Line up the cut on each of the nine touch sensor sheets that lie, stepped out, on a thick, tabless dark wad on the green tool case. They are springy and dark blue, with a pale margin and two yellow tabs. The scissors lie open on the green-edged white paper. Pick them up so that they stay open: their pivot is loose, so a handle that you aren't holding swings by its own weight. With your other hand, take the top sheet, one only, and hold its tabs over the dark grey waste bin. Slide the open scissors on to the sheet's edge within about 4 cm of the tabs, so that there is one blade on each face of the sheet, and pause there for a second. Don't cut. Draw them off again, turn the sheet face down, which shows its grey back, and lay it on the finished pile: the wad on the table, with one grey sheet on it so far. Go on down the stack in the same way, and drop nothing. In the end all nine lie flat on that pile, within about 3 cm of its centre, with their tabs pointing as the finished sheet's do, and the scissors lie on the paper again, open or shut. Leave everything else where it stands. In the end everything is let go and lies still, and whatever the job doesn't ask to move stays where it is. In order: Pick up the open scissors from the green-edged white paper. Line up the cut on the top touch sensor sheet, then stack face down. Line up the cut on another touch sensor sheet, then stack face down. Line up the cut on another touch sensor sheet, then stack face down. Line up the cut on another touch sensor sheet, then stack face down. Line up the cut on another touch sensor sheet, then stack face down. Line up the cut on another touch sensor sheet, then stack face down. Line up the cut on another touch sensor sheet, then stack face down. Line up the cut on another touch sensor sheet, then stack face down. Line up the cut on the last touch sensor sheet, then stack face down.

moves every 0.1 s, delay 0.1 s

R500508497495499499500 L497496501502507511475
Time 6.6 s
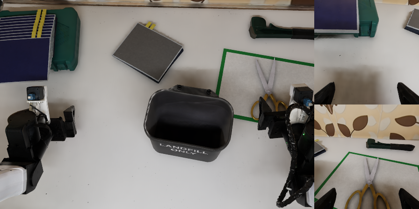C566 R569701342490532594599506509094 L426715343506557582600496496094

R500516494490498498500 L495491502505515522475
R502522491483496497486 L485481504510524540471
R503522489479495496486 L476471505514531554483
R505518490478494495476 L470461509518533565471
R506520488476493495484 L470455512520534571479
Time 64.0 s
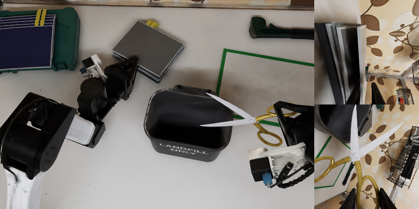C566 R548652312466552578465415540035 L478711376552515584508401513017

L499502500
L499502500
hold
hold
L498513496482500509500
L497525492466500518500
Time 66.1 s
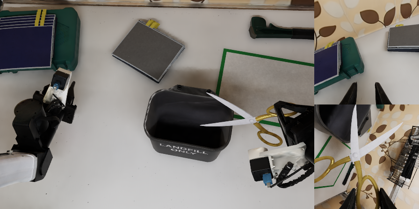C566 R549652312466552578465415541035 L433701356517530594588539472028

L443493503519508579500
L445497505514506574500
L448496507511504569500
L460496510508502553500
L470494515506502538500
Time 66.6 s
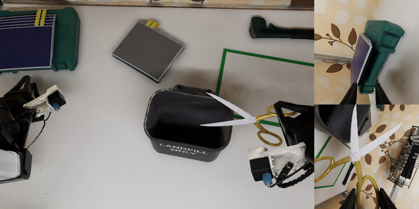C566 R549652312466552579465415541035 L408705359500521598522595479028

L484492518505502521500
L492493519503501508500
L498494519502501502500
L499496518
L500499513
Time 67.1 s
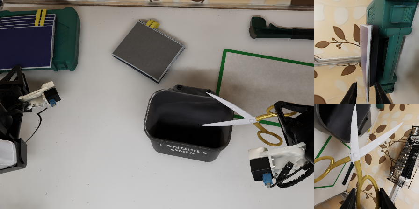C566 R549652312466552579465415541035 L402704366496515599498599485028

L500502509499501498500
L501504504
L502504502
L502502501
L502501501
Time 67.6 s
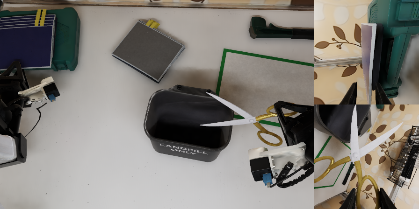C566 R549652312466552579465415541035 L401704369496514599498599486028

L502501501
L502501501
L502500501
L502499501
hold
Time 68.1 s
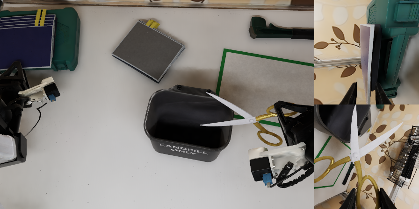C566 R549652312466552579465415541035 L401704369496516599498599484028

L501498501
L501497501
L501497500
L501498500
L500498500
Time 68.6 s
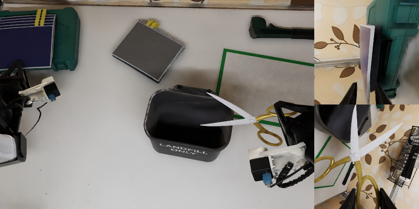C566 R549652312466552579465415541035 L401705369497516599500599484028

L500498500
L500498500
L500497500500499500488
L500496500499499500488
L499494500499499500485
L498491500499499500491
L497488501499499500487
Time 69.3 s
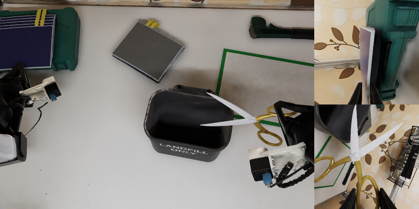C566 R549652312466552579465415541035 L402704369497517599500599483010

L497486502499499500493
L499486502498500500500
L500487502496500499500
L511472497496505499500
L521456493496510499498
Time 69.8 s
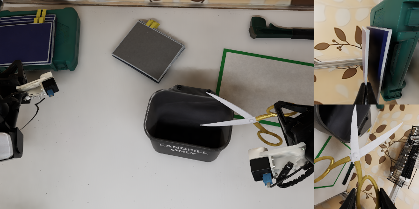C566 R549652312466552579465415541035 L402699369498519598500598481002

L541440480499519499498
L556436470502527499498
L569451456502533499498
L575468448500536499498
L577488441499538499498
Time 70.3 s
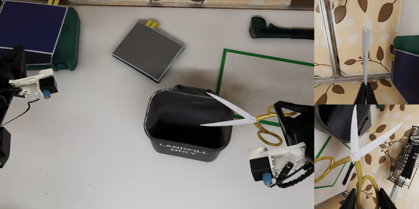C566 R549652312466552579465415541035 L419669360524509597498600491002

L577496438499539499498
L574502438500538499498
L572503438501537498498
L571505443501532498498
L570506448501527498498
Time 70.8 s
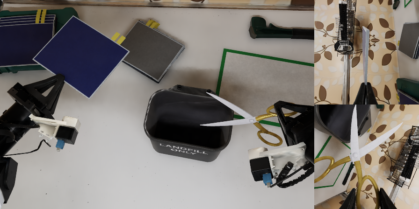C566 R549652312466552579465415541035 L448662336566503575497600499002

R498498505501504500490 L564506459500519498498
R497495509503507500490 L555505470500512498498
R480493514504507500490 L537505483499505499498
R467493518505507499490 L524505491499501500498
R458496518504505499490 L508506499
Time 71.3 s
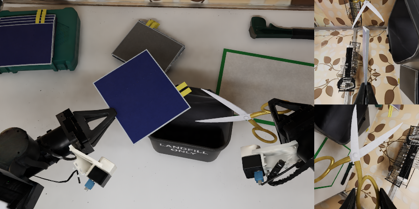C566 R541651314466550579464415539035 L475662317586500551499600501002

R461496518503505499490 L500506504499496500498
R473496513503505500490 L497506505499496500498
R481495508503503500490 L497506504499497500498
R492494505503503501490 L497506504
R498495504 L497506503
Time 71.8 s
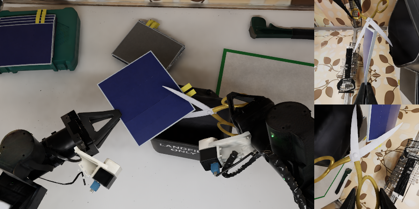C566 R528653317466551579462416538035 L475662317585500552499600501002

R500497504 L498505503
R500497503 L498504502
R500498503 L499502502
R500498502
R500498502
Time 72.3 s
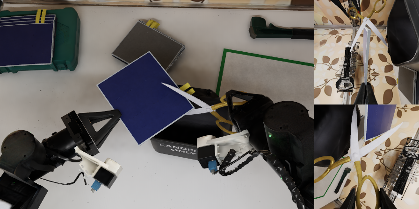C566 R528652318467551580463416538035 L475664318585501553499600500002

hold
hold
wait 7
R507502493498496498490
R516504487497492497490
R534501482498492496490
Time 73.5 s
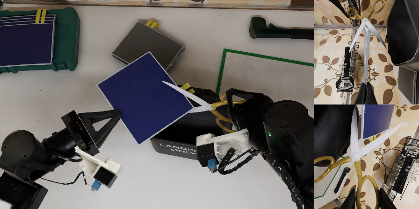C566 R528652318467550580463415538035 L475664318585501553499600500002

R550497479499493496490
R546497482499496496490 L497499505490498492499
R535501487498498497490 L494497511481496485499
R513506491497496497490 L489497524465492471499
R501508492497494498490 L484495536453488461499
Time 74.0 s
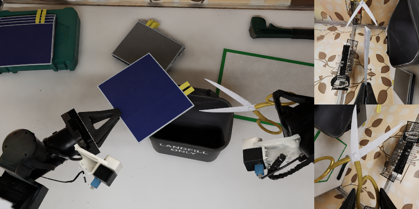C566 R547646315472547583464414536035 L474665319584501555506599488002

R497509493497494498490 L484494544447486452499
R497509494497495499490 L484490548446485446499
R498509495497497499490 L487490549448485443499
R499509496496497498490 L489491550449485441499
R499509497497498498490 L492494549451485439499
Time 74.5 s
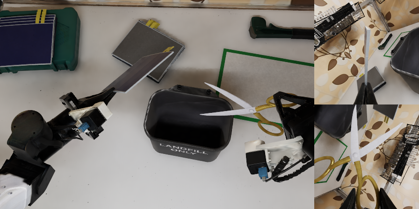C566 R547647314469549582462415536035 L471671336572506569560544433002

R500507498497499499490 L494496549453485437499
R500504498 L498500549454486436499
R500503499 L502503549456486435499
R500502500 L505505549458487433499
R500502500 L509507548459487432499
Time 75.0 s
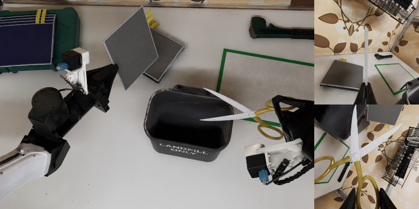C566 R547648313468551580461416537035 L471678355561509579571450451002

L511513547462488433499
L512517547465488434499
L511526542472489442499
L510533537478491451499
L508534526487494467499
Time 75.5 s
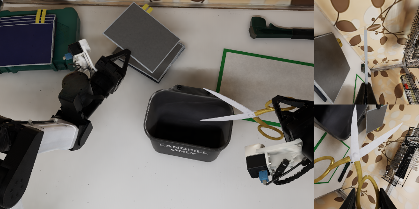C566 R547648313468551580461416537035 L476692371554510583526403496002

L507532518494496480499
L505522510499498491499
L505516507502499497499
L504508505503500499499
L504506505503500500499
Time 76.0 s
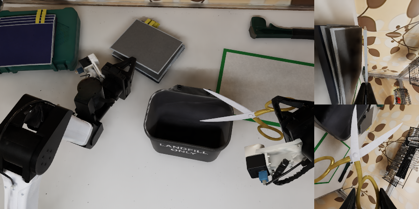C566 R547649313468551580461416538035 L477709375552514585507401512002

L504504504
L504502504
L503500503503500501517
L503499503502500501517
L503498503502500501513
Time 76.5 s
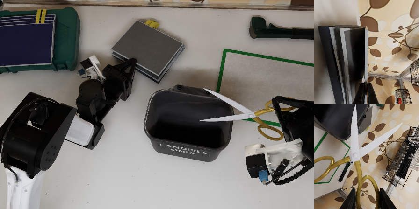C566 R547649313469551580461416538035 L477711376552513585506401512017

L503498503
L503498502
L503499502
L502501501
hold
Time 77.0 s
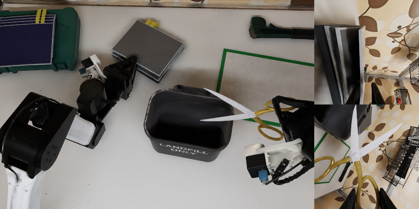C566 R547649313469551580461416538035 L478710376552513585506401511018

hold
hold
hold
hold
hold
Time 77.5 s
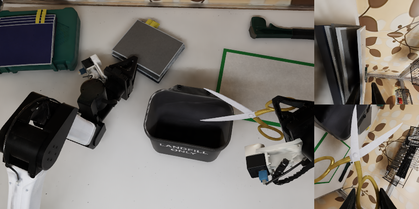C566 R547649313469551580461416538035 L478711376551512585507401510018

L499513496481500510500
L497526491461500521500
L495510490468501520506
L492495488482501515506
L478498467492504524505
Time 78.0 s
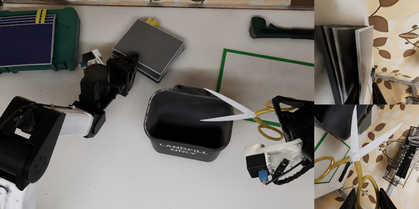C566 R547649313469551580461416538035 L479708377549534580520406528023

L467499453499506533500
L460484446513511549505
L459463452528516560500
L454463467535519567500
L448473477537519571500
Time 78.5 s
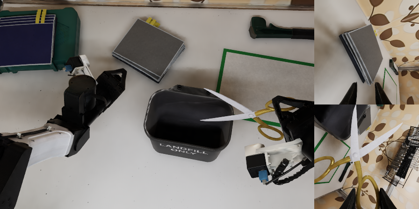C566 R547649313469551580461416538035 L467701359540541582569427503028

L440485488535517573500
L436491492534515575500
L436489497532514576500
L438485499532514577500
L438484501529513578500
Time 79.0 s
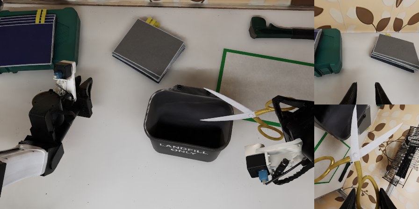C566 R547649313469551580461416538035 L445702357524535591597502474028

L439489501526512579500
L440497502520510579500
L441502502516508579500
L444502505512506573500
L447502507509504568500
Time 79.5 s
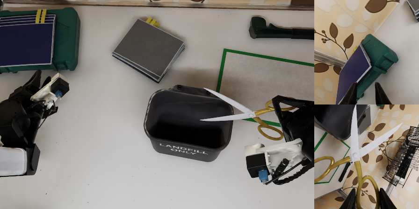C566 R547649313469551580461416538035 L417703361505523597550583478028

L460501510506503551500
L469499513505502537500
L484498515503502520500
L492500516501501508500
L497499515
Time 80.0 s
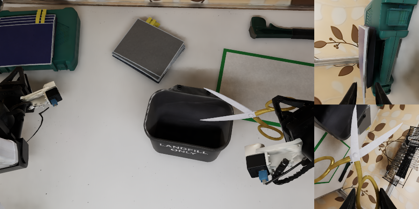C566 R547649313469551580461416538035 L402706367496516599499599484028

L499500515
L499504510498501498500
L500507506497501497500
L501509501497501497500
L501509500497501497500
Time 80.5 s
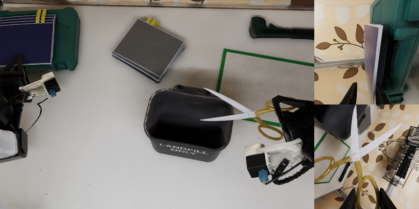C566 R547649313469551580461416538035 L401703372496512599497599487028

L501507499497501497500
L501505499497501497500
L501504499498501497500
L501504499498501497500
L501503499498501497500
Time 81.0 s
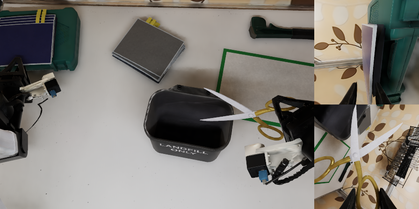C566 R547649313469551580461416538035 L401704372496514599497599486028

L502503499498500497500
hold
hold
L500497500
L500496500
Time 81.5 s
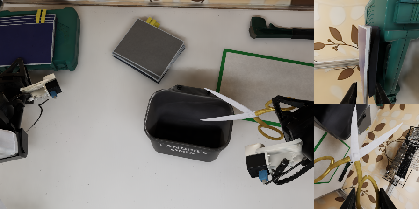C566 R547649313469551580461416538035 L401706372497517599500599483028

L500496500
L500496500
L500496500
L500494501501500501488
L500493501500501501488
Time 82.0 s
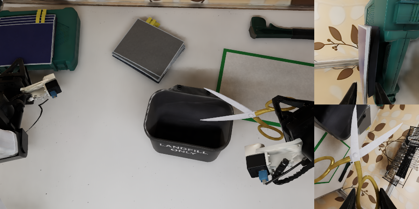C566 R547649313469551580461416538035 L401706372497517599500599483026

L500492501499501501485
L499491501499501500491
L499490503499501500488
L499489504499501500493
L502489504497502500500
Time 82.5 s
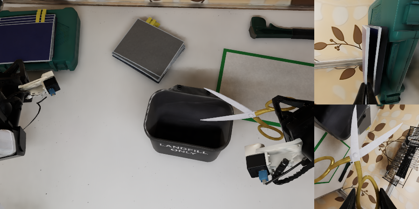C566 R547649313469551580461416538035 L401702372497517598500599483002

L503489502496502499500
L514472497496507499500
L524456493496512499498
L543441480499521499498
L559436469502528499498
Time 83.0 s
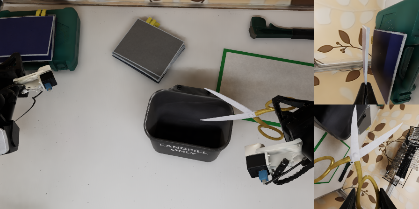C566 R547649313469551580461416538035 L405690371502518598500598482002

L571452455502534499498
L578471445500537499498
L579491439498539499498
L579497436499540499498
L576502436500539499498
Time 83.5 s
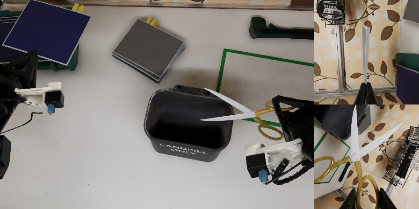C566 R547649313469551580461416538035 L430664352541506591497600494002

L574504436501537499498
L572506441501533498498
L571507445500528498498
R498499504501503501490 L565507457499521498498
R495497508502506501490 L558506468499514499498
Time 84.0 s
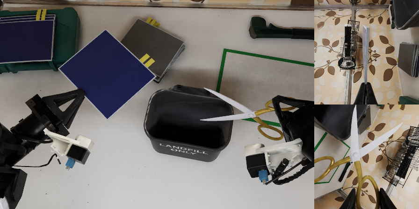C566 R547649313469551580461416538035 L459662326577500563499600501002

R480498512503506502490 L540508482498507499499
R468499515503506504490 L526510490497503500499
R461503515502505504490 L510509499
R463503515501504503490 L502508504498497501499
R473501511501504502490 L499508505498497501499
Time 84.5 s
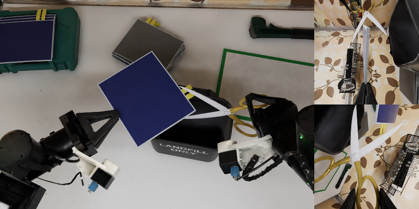C566 R532652316467552579461416538035 L475662317585500552500600501002

R482498507501502502490 L499508504
R493494504502503502490 L500508503
R497492503502502502490 L500508502
R499492502502502502490 L501508502
R499493502 L500507501
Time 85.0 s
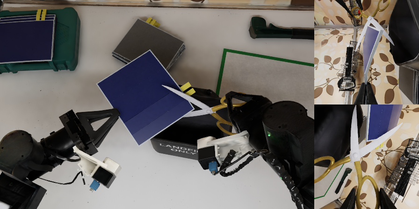C566 R528654318467552579461417539035 L474662318584500554499600501002

R499492502 L500504501
R499493502
R499493502
R500493502
R500494501
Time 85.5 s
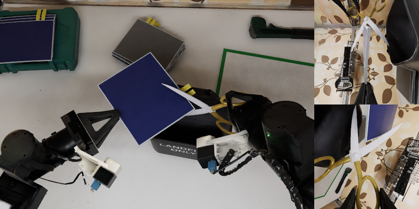C566 R528653318468552579462416539035 L474664318584502554499600499002

R500494501
R500496500
hold
hold
hold
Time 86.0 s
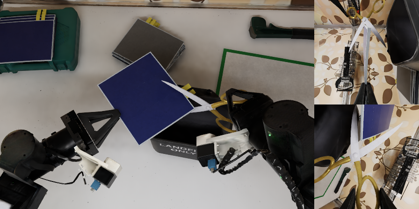C566 R528652318467550580463415538035 L474664318584501554499600499002

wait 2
R508502493499496498490
R517505486497493497490
R536501480498493496490
R550500476498494496490
R546500481498497496490 L498498505491498492499
R535503486498499496490 L495497511481496484499
R513507491497496497490 L490497523464493470499
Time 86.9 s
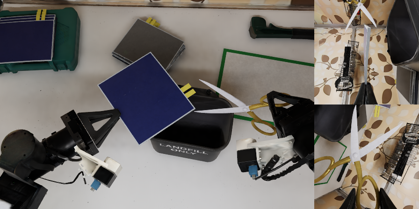C566 R546647314472547583465414537035 L474664318584501554501600496002

R501509494496495498490 L484496534452489460499
R497509494497495498490 L482496543445487451499
R497508495497495498490 L483491547444486446499
R498507495497496498490 L487490548446486442499
R498507496497497498490 L489491548447486440499
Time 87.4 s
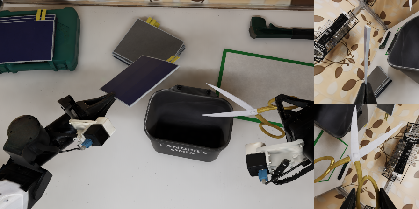C566 R548647313470548583463415537035 L471669331576505565544569443002

R499506497498498499490 L492495548448486438499
R500504498 L494498549449486436499
R500503499 L497502549451486435499
R500503500 L500505549453486434499
R500502500 L504507548455487433499
